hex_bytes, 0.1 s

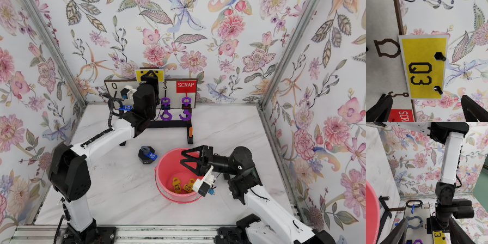R 11 577 322, -99 -7 15, 7 -100 3, 55. L -128 512 647, -3 2 100, 1 -100 2, 93. Camera 880, 1 77 64, 100 -1 0

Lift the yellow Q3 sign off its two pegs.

8008008008008008006977F77F484F800800800000
